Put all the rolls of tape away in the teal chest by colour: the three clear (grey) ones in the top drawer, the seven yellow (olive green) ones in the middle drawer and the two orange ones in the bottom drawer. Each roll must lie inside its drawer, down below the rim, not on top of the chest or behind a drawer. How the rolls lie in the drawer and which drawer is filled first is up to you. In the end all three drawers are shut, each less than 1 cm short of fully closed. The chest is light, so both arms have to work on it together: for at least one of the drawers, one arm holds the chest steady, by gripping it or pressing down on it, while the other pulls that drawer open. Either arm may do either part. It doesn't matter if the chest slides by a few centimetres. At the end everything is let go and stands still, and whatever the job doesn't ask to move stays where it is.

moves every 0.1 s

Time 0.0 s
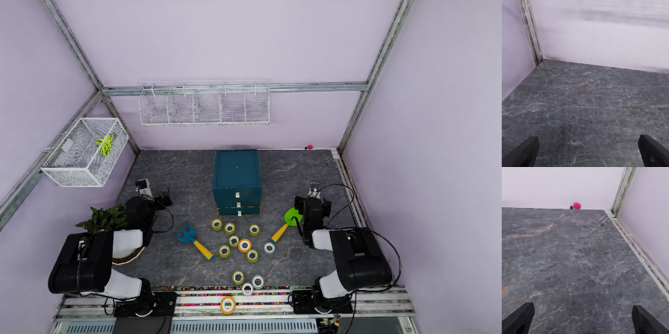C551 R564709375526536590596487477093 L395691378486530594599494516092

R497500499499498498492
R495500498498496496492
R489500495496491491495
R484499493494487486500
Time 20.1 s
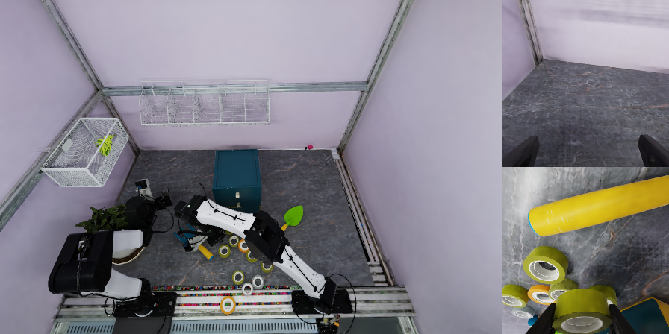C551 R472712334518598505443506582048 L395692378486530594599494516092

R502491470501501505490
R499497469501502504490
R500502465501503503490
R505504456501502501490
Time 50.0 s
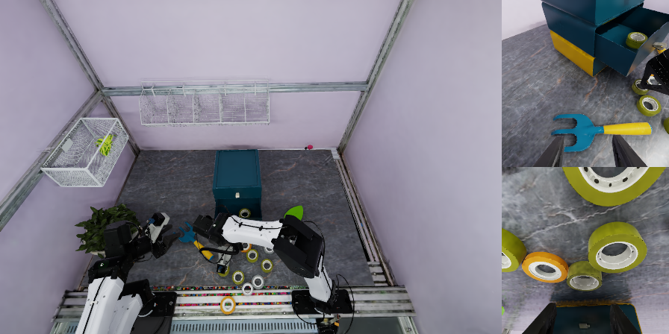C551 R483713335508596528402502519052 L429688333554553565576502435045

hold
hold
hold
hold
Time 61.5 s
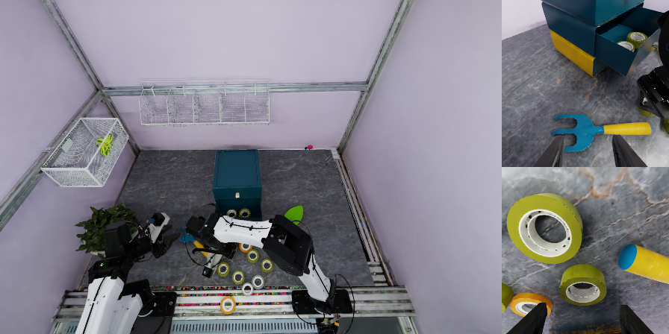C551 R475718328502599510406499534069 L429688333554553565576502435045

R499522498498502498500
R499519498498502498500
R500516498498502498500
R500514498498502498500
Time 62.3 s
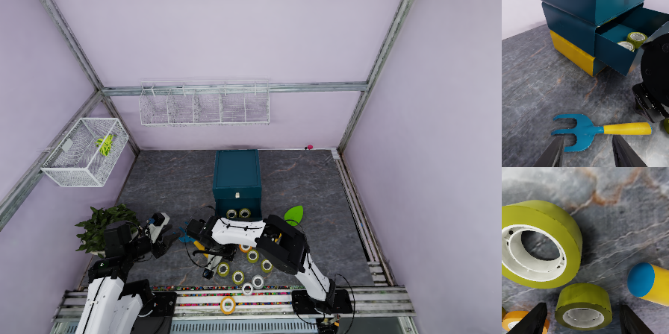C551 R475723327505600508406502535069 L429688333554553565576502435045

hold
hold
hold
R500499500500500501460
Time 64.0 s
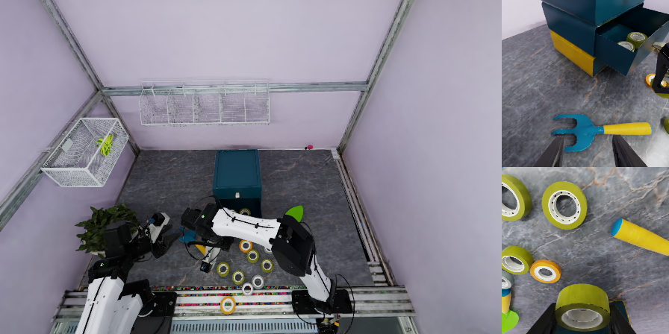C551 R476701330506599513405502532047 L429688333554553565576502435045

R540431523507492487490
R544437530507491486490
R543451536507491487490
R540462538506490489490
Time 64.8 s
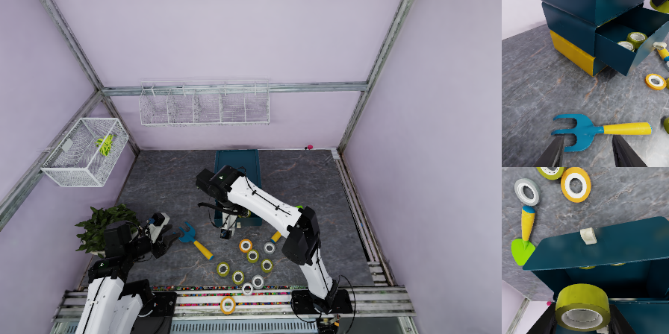C551 R491679352517596524403511523047 L429688333554553565576502435045

R510522520501493490490
R506520510501494493490
R501518508502495496490
R500517508502496498490
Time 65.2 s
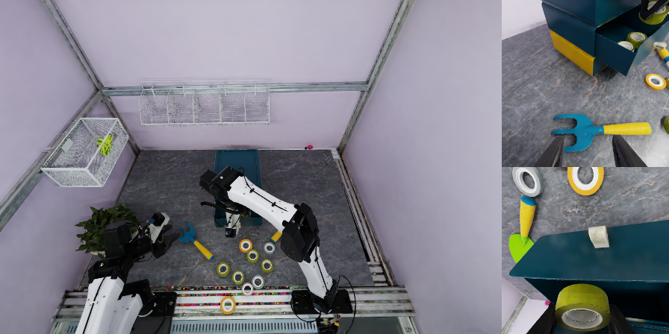C551 R493686355521595523403517520047 L429688333554553565576502435045

R501517508502497498490
R500512508503498499490
R499509508503498499490
R500507507503498499490
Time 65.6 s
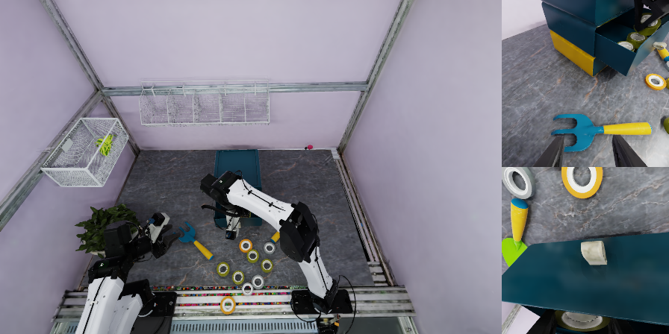C551 R493691355521595523403517519047 L429688333554553565576502435045

R501507506503498498490
R502508505502498498490
R503507506502498498490
R503506506502498498490
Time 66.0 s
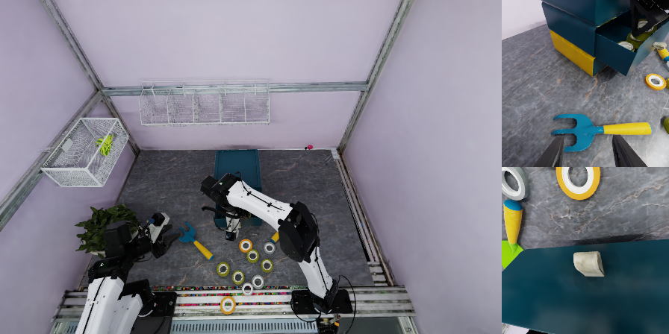C551 R492694356521595523403517519047 L429688333554553565576502435045

R503503505502498498490
R503501505502498498490
R503499505502498498490
R504499504502498498490
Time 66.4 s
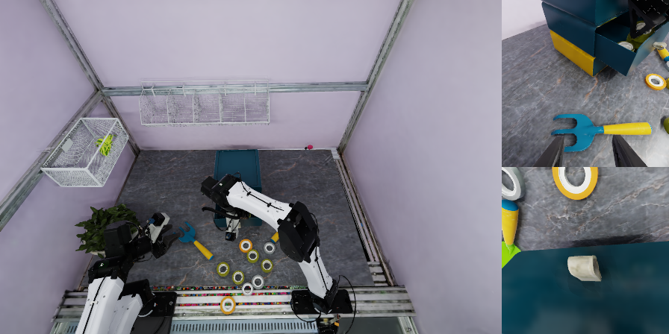C551 R492695356520595524403516519047 L429688333554553565576502435045

R505499504502498497490
R505499504502498497490
R504497504502498498490
R503498503
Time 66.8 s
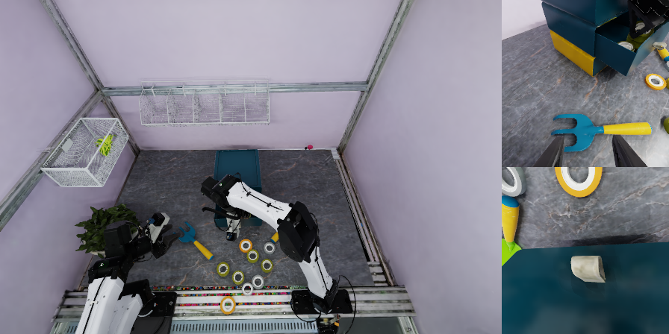C551 R493695357522594525403518517047 L429688333554553565576502435045

R502498502
R501498501
R500498500
R500498500
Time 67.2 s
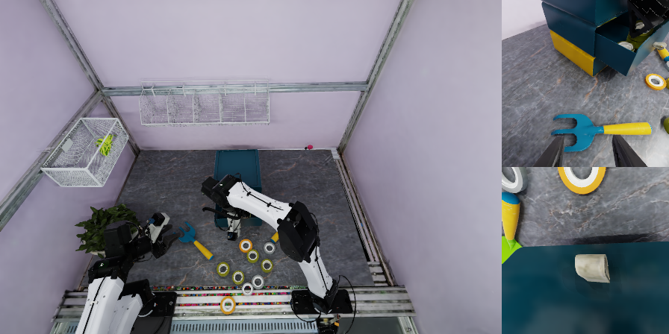C551 R493695357523594525403519517047 L429688333554553565576502435045

R500498500
R500498500
R500498500
R500498500
R500498499
R500498499
R500498499
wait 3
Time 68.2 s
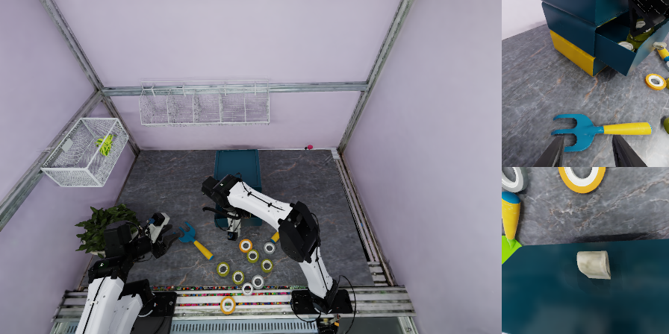C551 R493694357522594526403518517047 L429688333554553565576502435045

hold
R499500500500500500514
R500500500500500500509
R499500500500500500508
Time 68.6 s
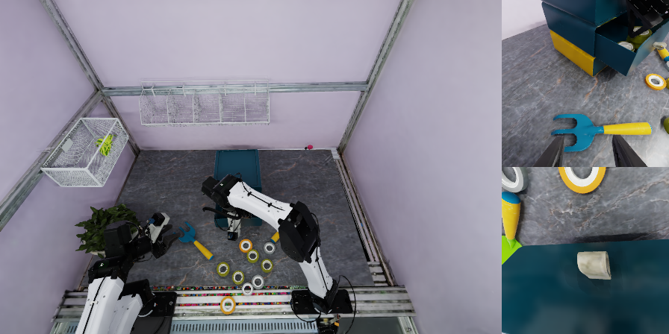C551 R493694357522594526403518517057 L429688333554553565576502435045

hold
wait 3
R500492499
R500484499
R501471495500502501500
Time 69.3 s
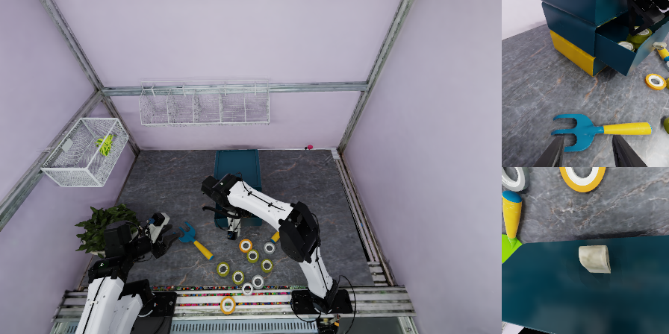C551 R493693357522594526403518517056 L429688333554553565576502435045

R502461490500503502500
R509467476498504502500
R515474463497505503500
R516483459496504503500
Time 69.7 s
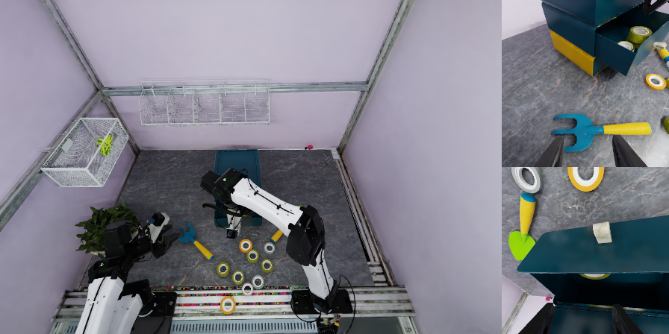C551 R494683354519594527403514520056 L429688333554553565576502435045

R518497457494503502500
R518509459493501501500
R518517459492500501500
R514521461494498503510
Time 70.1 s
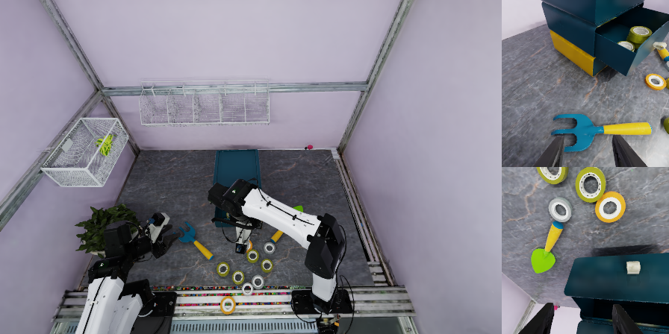C551 R502682341519596522403515520056 L429688333554553565576502435045

R511523464496497506510
R510525466497495507507
R507528470498495507500
R504530472499494507500
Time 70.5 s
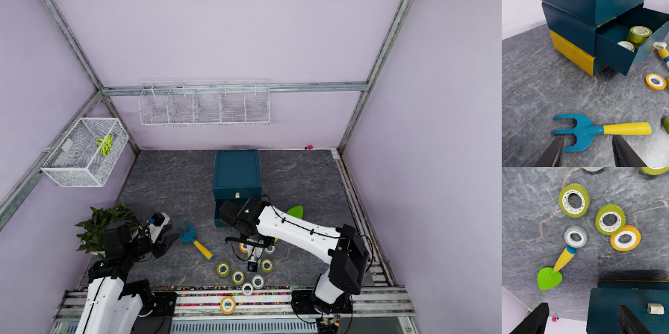C551 R510691328516597519402513514066 L429688333554553565576502435045

R503532473499494507500
R502534473499493507500
R501535474499493508500
R499533477499493507500
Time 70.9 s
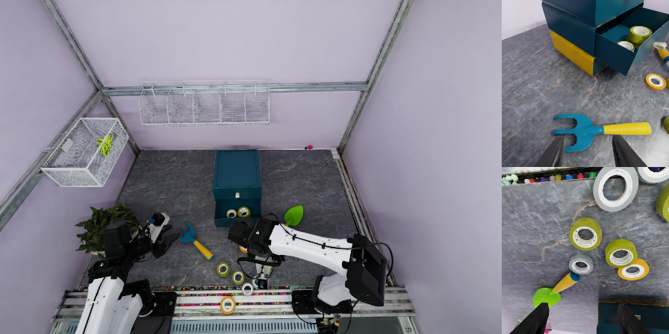C551 R515701319511597519401510506066 L429688333554553565576502435045

R498534479499493508500
R497533481500493508500
R495525486500495507500
R493523492500495506500
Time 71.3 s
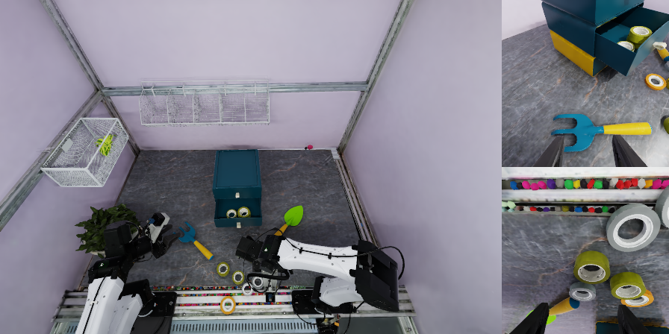C551 R517711314506598520400506499066 L429688333554553565576502435045

R491522496499496506500
R494520496499496505500
R494518498499496504500
R492515500499497504500
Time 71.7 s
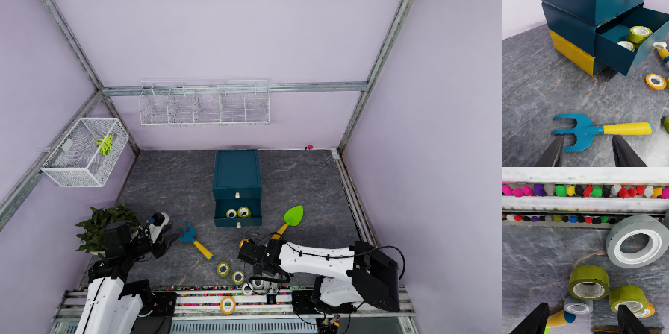C551 R517716313502598521400503497066 L429688333554553565576502435045

R493515501499498503500
R495513500
R496513500
R498514500
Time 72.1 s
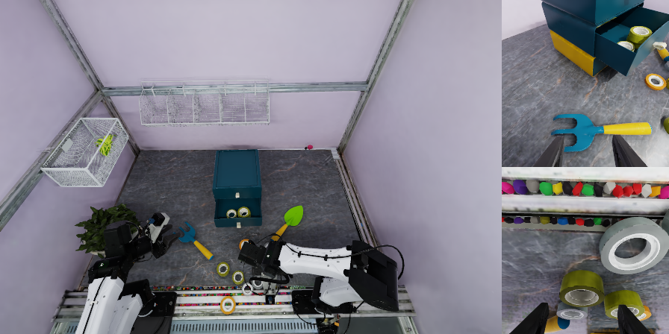C551 R515718314499598521400500496066 L429688333554553565576502435045

R499515500
R500516500
R499513499
R499510499
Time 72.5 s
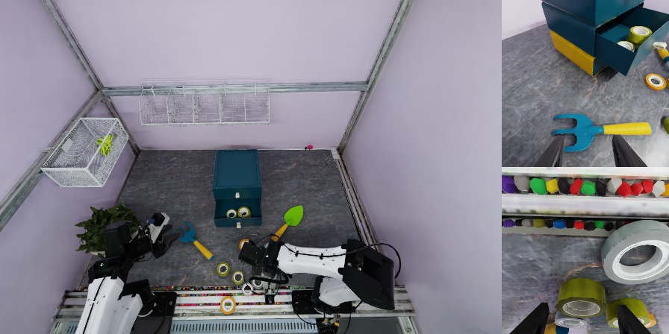C551 R515721314499598521400500496066 L429688333554553565576502435045

R499507498
R500507498
R501507497498499499500
R501507497498499499500
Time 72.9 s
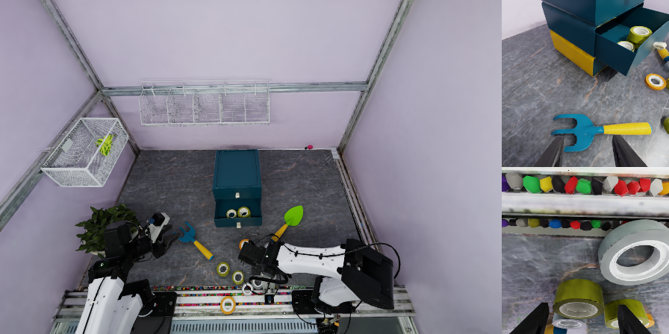C551 R515721314499598521400499496066 L429688333554553565576502435045

R501506497
R500503499
hold
hold
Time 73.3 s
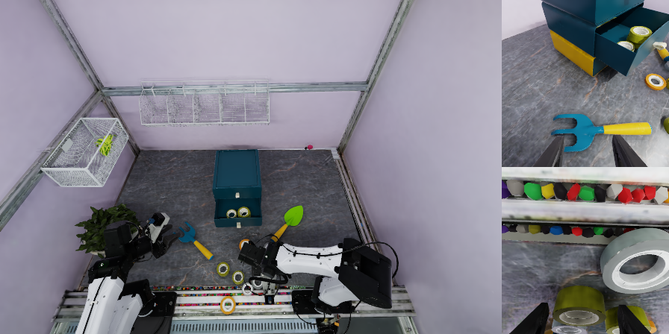C551 R515723314499598520400500495066 L429688333554553565576502435045

hold
hold
R501500500500500499460
R501500500500500499460
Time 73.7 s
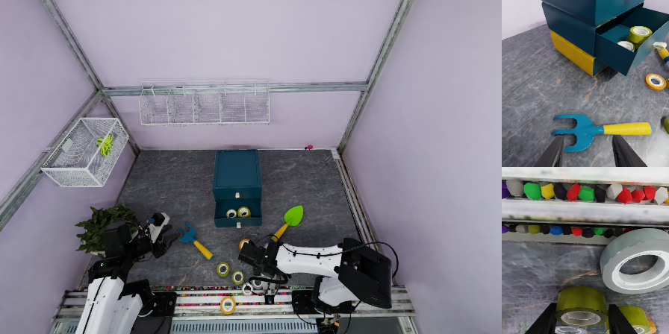C551 R515723314499598520400500495047 L429688333554553565576502435045

R501500500500500499460
R501500500500500500460
R501500500500500500460
R501500500500500499460
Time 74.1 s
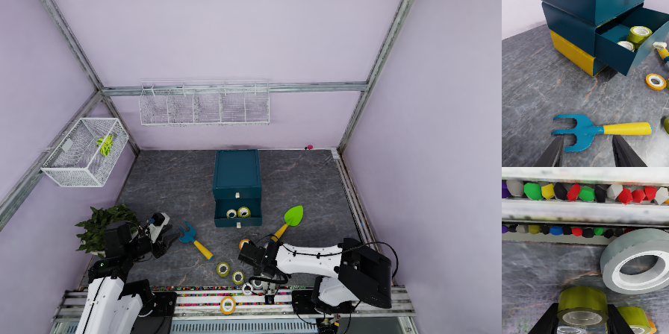C551 R515723314499598520400500495045 L429688333554553565576502435045

R501492500
R500484500
R498468501
R493453504500502501490
R482443514501504502490
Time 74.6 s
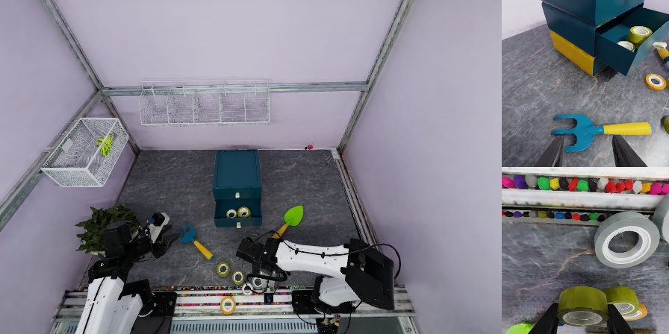C551 R513714315499598520400500495045 L429688333554553565576502435045

R477443521500505500490
R473447526500506498490
R472453528499506496490
R472455528499505496490
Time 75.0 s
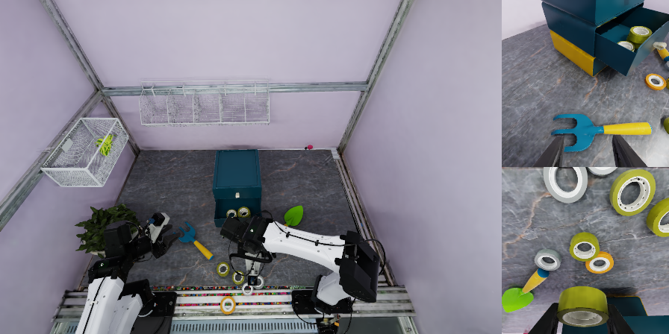C551 R501698324499598520400498501045 L429688333554553565576502435045

R472455529499506497490
R473457531499505497490
R473459533499506496490
R478468533498505496490
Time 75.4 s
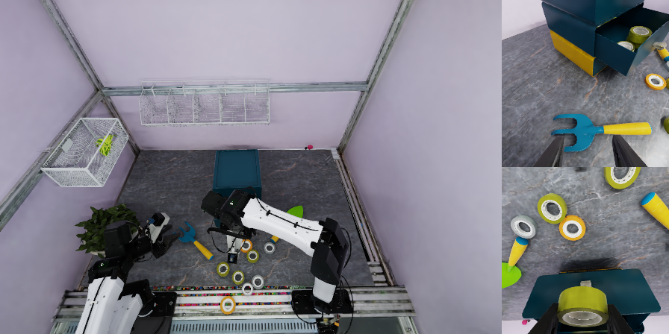C551 R490686335499598520400498506045 L429688333554553565576502435045

R482475530498504496490
R488481527498504496490
R488488529498503496490
R488494532498503497490
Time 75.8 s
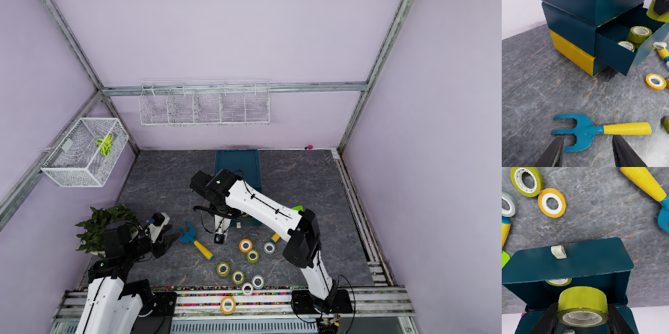C551 R480679348501598520401498512045 L429688333554553565576502435045

R493499525498502497490
R499510516497501495490
R503517508496500494490
R502514504496500495490
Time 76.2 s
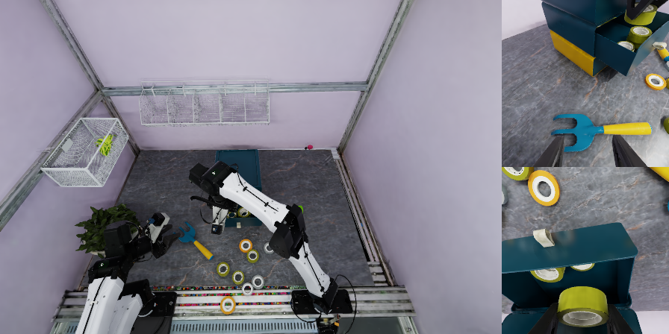C551 R479683355506598517401503514045 L429688333554553565576502435045

R500515503497500495490
R500514502497500496490
R501514501497500496490
R501512501497500496490
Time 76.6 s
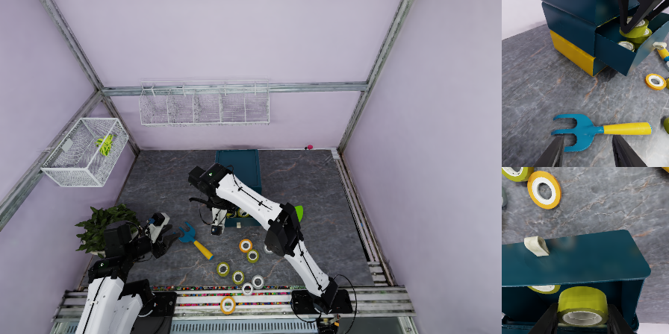C551 R479688355510598515401508514045 L429688333554553565576502435045

R501511501497500497490
R501509500498500497490
R501507500
R501507500498500498490
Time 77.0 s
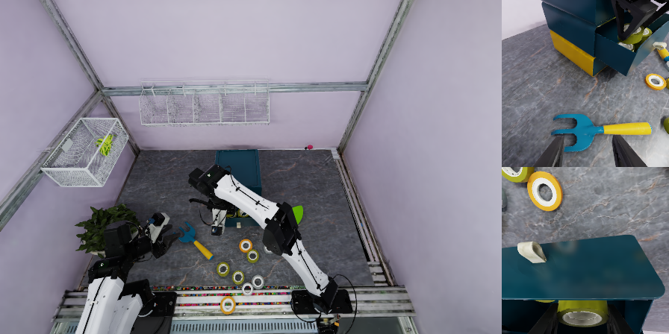C551 R479691356513598512402511514045 L429688333554553565576502435045

R501510500
R500510501
R500508500
R499506500
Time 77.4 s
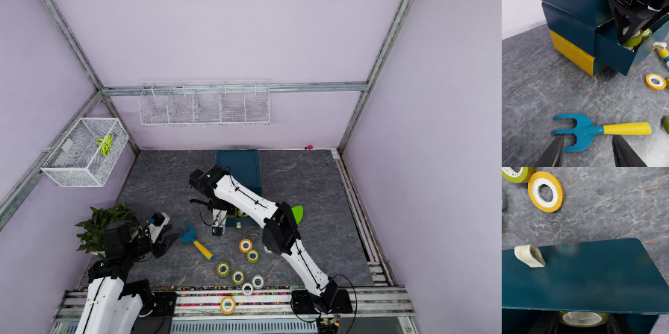C551 R479693356514598511402512514045 L429688333554553565576502435045

R499505500
R499503500
R499503500
R499503500
R499503500
hold
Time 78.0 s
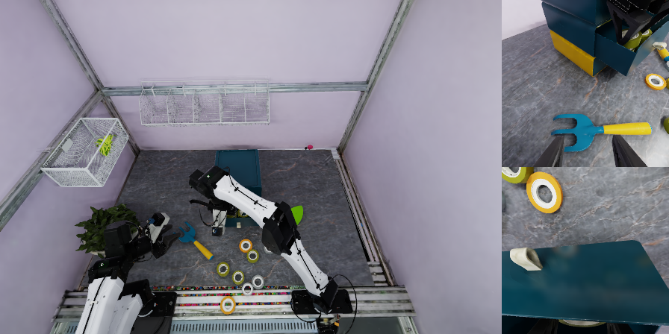C551 R479694356514598511402513514045 L429688333554553565576502435045

hold
hold
hold
R500499500500500500514
